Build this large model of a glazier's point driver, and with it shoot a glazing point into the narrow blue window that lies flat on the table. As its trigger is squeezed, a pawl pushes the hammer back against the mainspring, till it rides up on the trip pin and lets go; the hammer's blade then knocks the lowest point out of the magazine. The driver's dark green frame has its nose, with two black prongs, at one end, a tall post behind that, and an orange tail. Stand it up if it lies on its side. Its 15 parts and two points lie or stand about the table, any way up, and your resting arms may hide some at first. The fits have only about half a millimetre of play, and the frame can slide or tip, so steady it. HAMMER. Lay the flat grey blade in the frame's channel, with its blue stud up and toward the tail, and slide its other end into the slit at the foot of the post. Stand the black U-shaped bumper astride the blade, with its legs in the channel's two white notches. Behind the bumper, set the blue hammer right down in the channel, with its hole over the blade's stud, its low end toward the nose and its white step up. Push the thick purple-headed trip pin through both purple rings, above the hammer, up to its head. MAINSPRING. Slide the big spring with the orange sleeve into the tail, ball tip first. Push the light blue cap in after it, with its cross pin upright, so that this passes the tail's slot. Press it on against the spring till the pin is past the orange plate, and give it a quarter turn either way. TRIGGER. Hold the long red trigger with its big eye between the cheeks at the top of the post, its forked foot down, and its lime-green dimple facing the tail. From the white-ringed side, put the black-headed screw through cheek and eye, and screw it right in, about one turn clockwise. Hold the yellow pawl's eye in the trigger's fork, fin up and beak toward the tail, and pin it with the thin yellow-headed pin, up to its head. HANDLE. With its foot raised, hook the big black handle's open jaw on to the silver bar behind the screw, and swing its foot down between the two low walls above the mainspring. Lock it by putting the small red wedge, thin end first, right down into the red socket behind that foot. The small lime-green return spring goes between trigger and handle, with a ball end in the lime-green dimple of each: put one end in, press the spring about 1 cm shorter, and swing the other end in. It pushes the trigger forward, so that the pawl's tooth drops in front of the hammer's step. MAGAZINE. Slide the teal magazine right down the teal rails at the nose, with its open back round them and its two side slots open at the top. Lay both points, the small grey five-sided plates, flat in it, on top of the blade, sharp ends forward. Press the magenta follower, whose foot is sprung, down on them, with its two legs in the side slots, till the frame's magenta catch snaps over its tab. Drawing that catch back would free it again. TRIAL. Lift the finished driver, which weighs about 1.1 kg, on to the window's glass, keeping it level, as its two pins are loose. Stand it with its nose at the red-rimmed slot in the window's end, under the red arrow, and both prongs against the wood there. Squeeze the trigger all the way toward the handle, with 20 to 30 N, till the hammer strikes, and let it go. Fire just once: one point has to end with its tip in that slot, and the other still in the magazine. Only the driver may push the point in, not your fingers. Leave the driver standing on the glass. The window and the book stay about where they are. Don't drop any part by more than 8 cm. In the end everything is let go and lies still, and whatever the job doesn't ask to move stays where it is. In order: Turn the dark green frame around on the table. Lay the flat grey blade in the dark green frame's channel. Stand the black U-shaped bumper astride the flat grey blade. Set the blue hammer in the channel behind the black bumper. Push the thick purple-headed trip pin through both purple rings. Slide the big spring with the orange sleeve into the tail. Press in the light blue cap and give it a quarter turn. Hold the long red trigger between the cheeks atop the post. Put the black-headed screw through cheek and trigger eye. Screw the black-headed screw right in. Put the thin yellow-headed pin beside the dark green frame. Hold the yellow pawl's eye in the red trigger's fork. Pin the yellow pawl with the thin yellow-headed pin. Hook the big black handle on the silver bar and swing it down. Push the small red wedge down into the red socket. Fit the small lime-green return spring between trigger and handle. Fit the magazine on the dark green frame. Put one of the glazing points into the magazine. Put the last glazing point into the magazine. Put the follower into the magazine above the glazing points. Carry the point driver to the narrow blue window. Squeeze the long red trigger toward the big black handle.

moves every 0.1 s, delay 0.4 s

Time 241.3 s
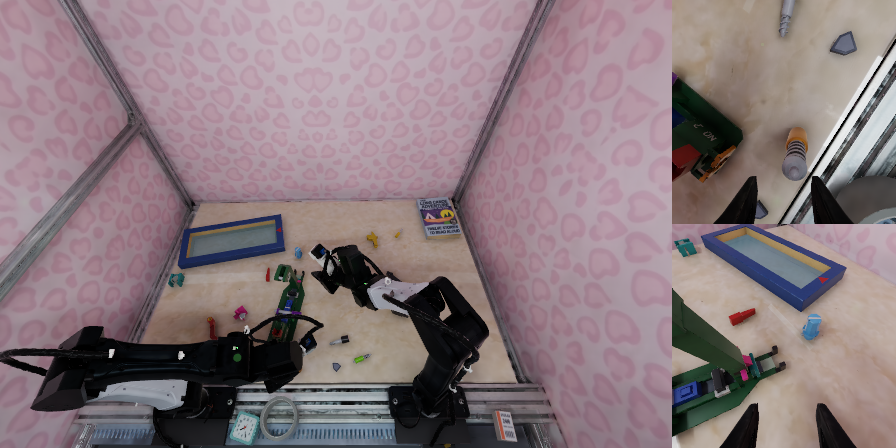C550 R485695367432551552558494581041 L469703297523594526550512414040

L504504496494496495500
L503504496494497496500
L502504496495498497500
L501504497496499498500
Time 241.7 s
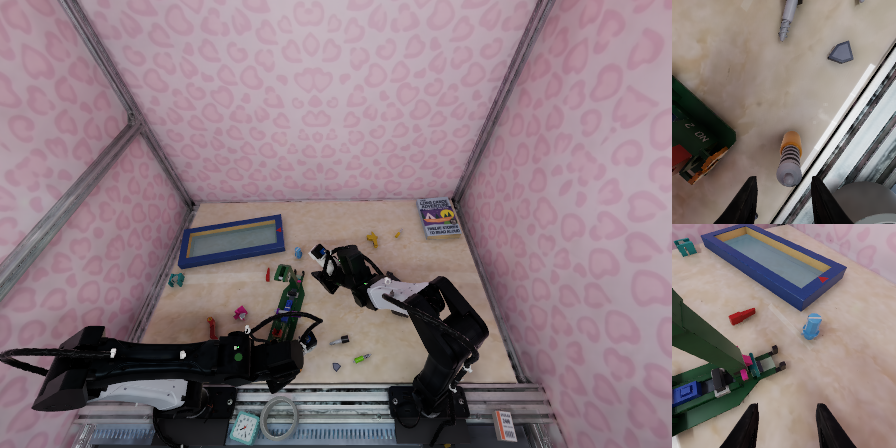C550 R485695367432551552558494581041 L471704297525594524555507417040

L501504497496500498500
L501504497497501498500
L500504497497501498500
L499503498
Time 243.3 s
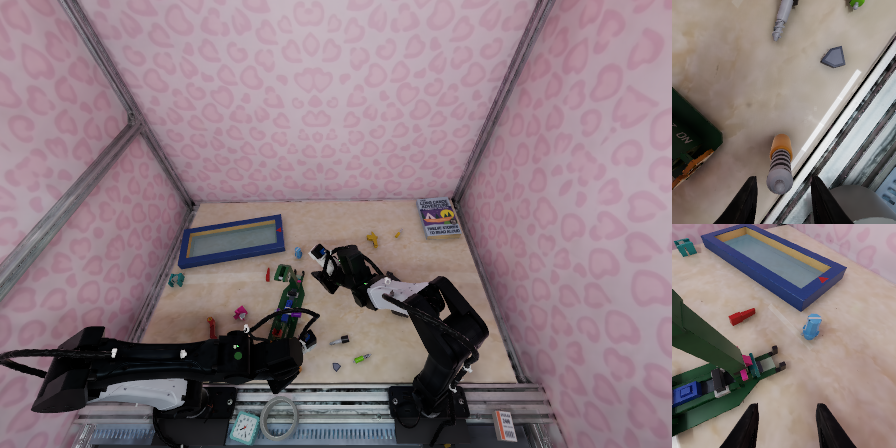C550 R485695367432551552558494581041 L472705296528594520558500418040

L505512503
L505513504
L504510503
L504509502
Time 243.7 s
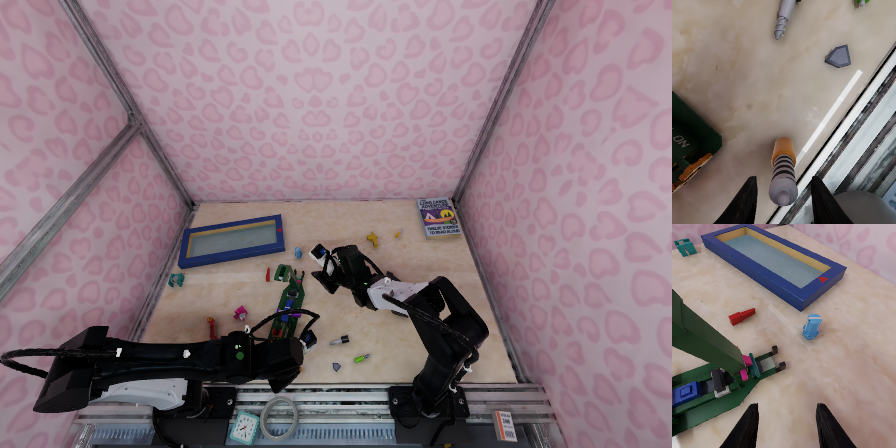C550 R485695367432551552558494581041 L472707296528594520558500418040

L504509502
L503511502500500501500
L503512503
L503509502
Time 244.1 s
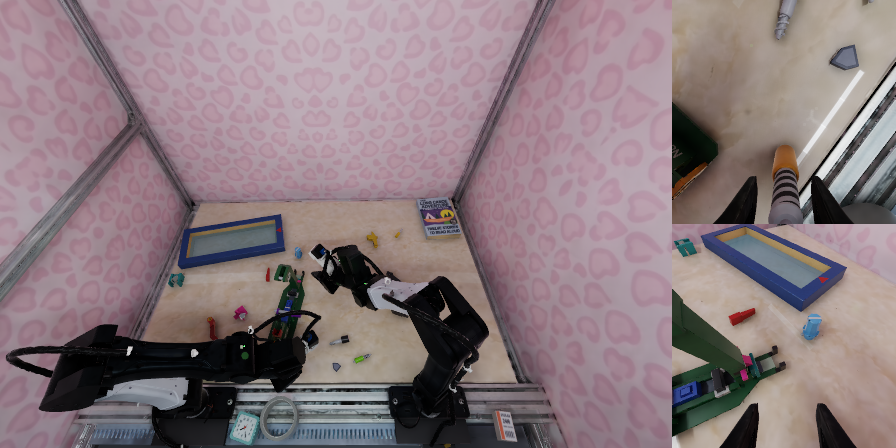C550 R485695367432551552558494581041 L473709297529594520558500418040

L503506502
L502504501
L501504500
L500504500
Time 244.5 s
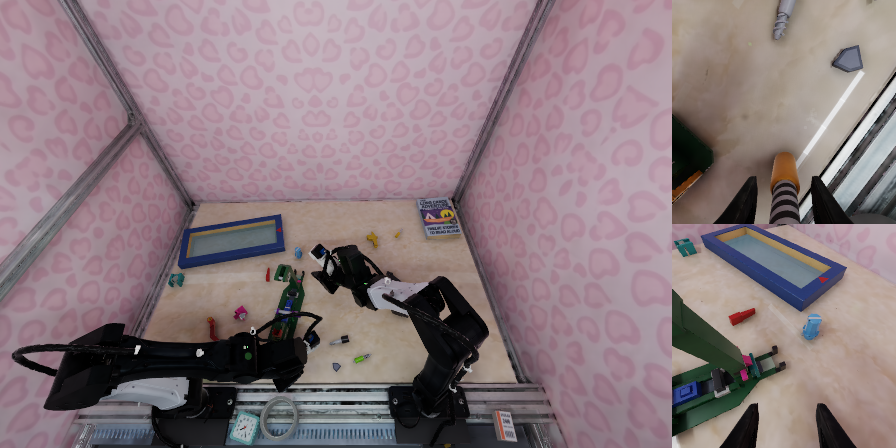C550 R485695367432551552558494581041 L473712298528594520558501418040

L500504500
L500503500
hold
hold
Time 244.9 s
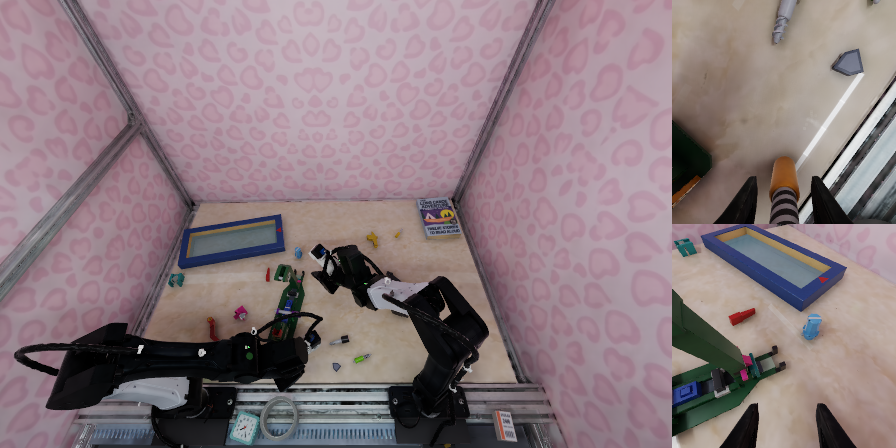C550 R485695367432551552558494581041 L474712298529594521558500418040

hold
hold
L500500500500500500461
L500500500500500500461
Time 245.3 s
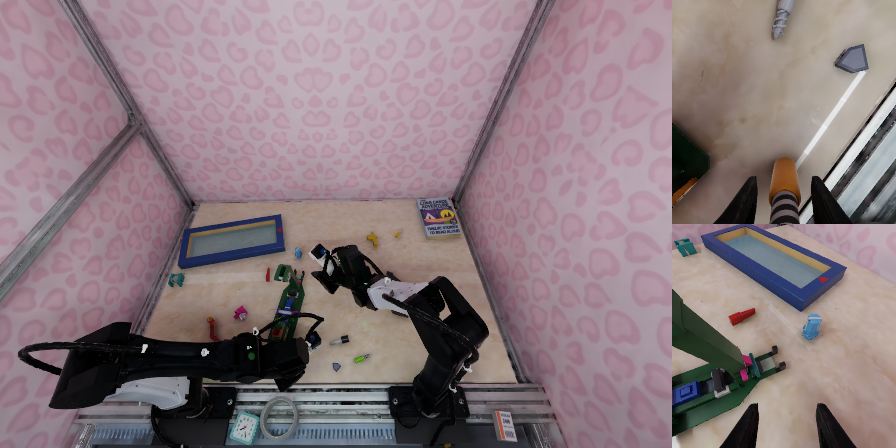C550 R485695367432551552558494581041 L474713298528594520558501418040

L500500500500500500482
L500499500500500500482
L500500500500500500482
hold
hold
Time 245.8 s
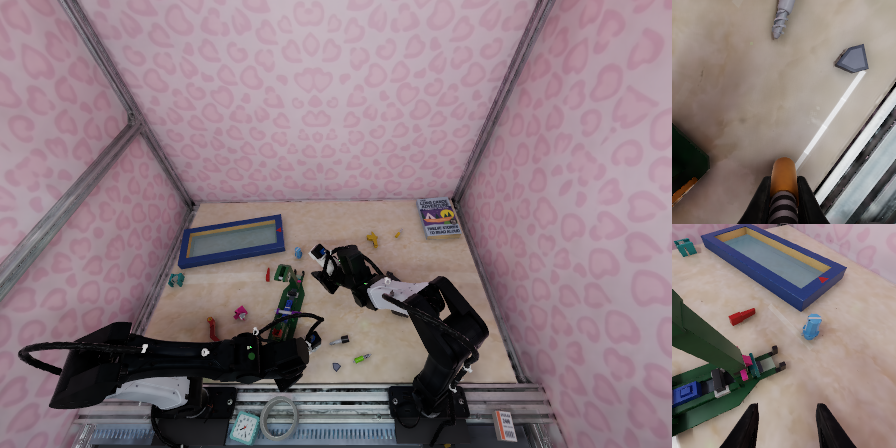C550 R485695367432551552558494581041 L474713298528594520558501418019

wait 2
R500500497496501500500 L500493500
R500500495493501500500 L500486500
R500500489485503500500 L501475501502501501490
R500501484479504500500 L502465501505503500490
R501501478474505500500 L502466505511507501490
R503500475472505500500 L499473509517510503490
R504500473470506500500 L496482511522513506490
R505499472470506500500 L497483514525514506490
R505500471469506500500 L499481517526515505490
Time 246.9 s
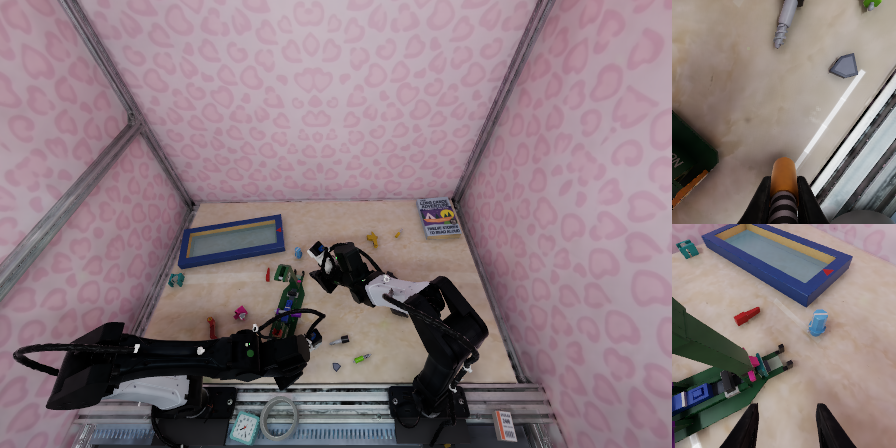C550 R483695366432556548560504580041 L475708299528594521557502418019

R505500469469505499500 L500481518527515505490
R506499470469506500500 L500482518528515505490
R507500470468506499500 L501483517528515504490
R507502469467506499500 L501482518528515504490
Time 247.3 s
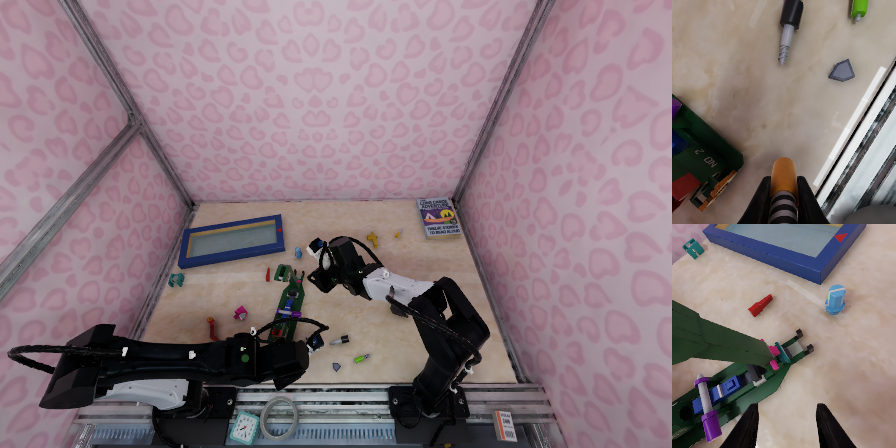C550 R482695361434567534564526572041 L474703301527589535544521413019

R506503469467505499500 L503480518529515503490
R506506468466505498500 L504479518529515502490
R506510466465505498500 L505479517529515502490
R506509466465505497500 L505477518529514502490
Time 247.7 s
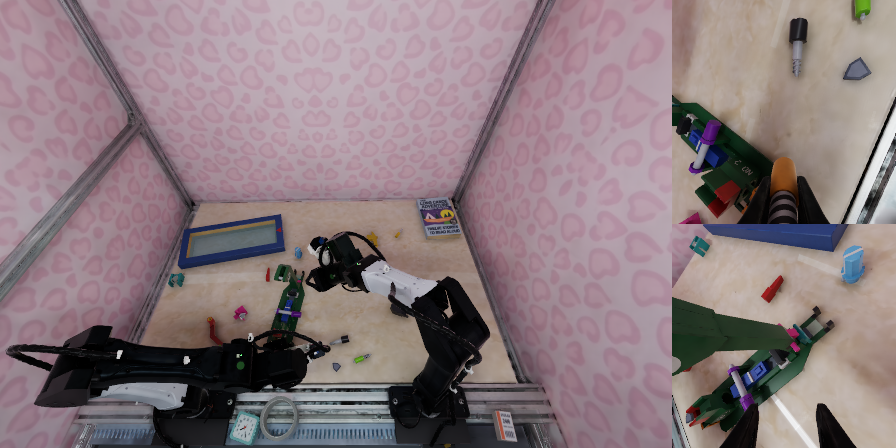C550 R482692355434572520567545559041 L473701305529582550528543414019

R507507466465505498500 L506476519529514501490
R506505468466505498500 L507474518528514501490
R507504468465505498500 L507474517528514500490
R507503468465506498500 L508474514525511499490
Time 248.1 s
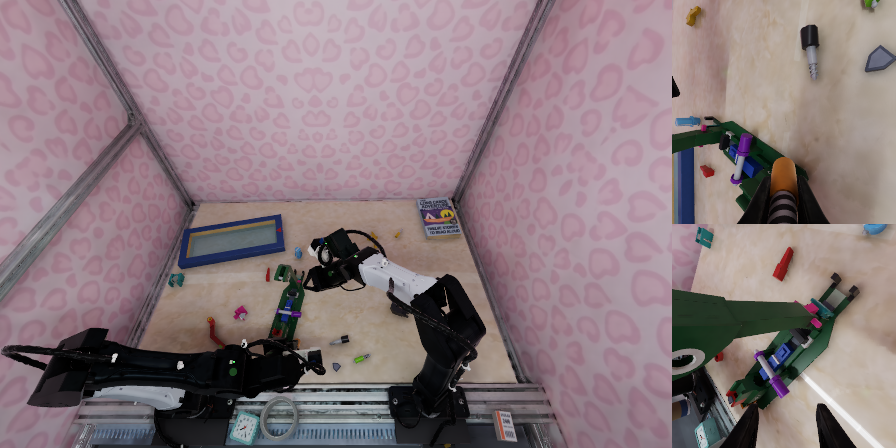C550 R480692349433575504568559543041 L473699310534570563511563424019

R507502468465506498500 L507475513521509498490
R507500468465506499500 L507477510515504497490
R506499469465506499500 L506480508510501495490
R506498469465505499500 L505483506506499495490
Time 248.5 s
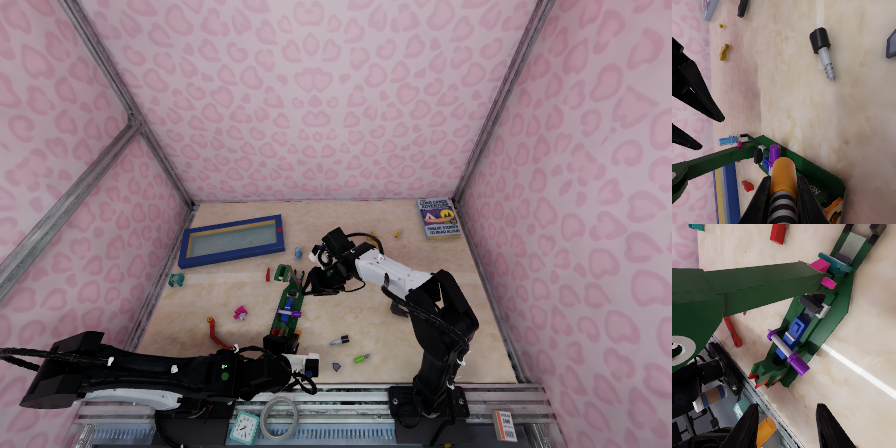C550 R480692343433573487570568522041 L473697313542557571496579439019

R506498469465505499500 L503487505504499495490
R506496469464505499500 L501489504504498495490
R506496470465505499500 L501489504503498495490
R506496475472504499500 L501490503502498495490
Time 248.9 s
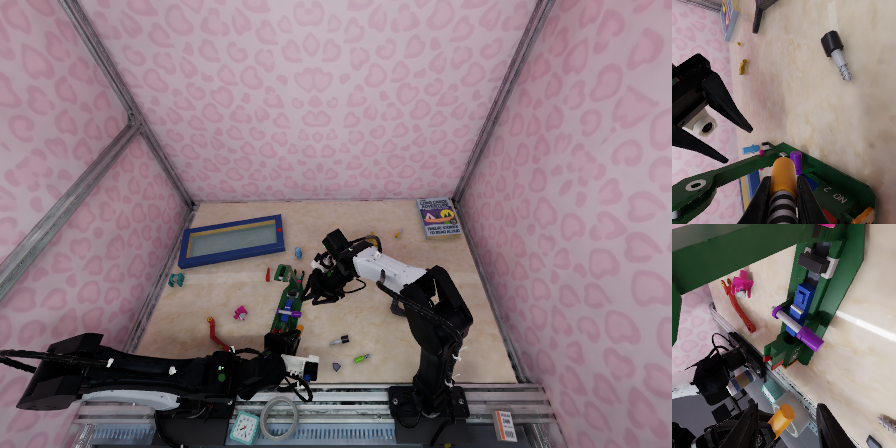C550 R479692336431567472570572500041 L475694315546550573491585447019

R506496477475504498500 L501493502502499497490
R506497478477503498500 L501496501
R507499477477503498500
R507501476477502497500
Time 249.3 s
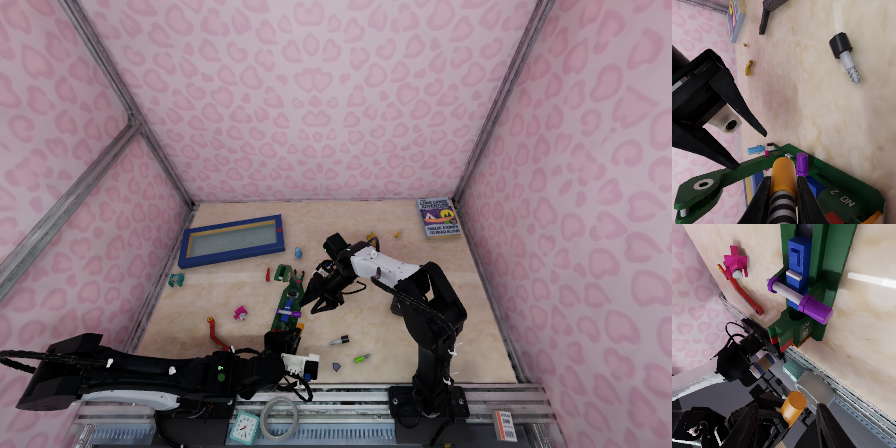C550 R479691331429557459569570479041 L475692316547547575494586449019

R508503478479501497500 L499502499
R508503478479501497500 L499502499
R509503478479502497500 L500502499
R509503479481502496500
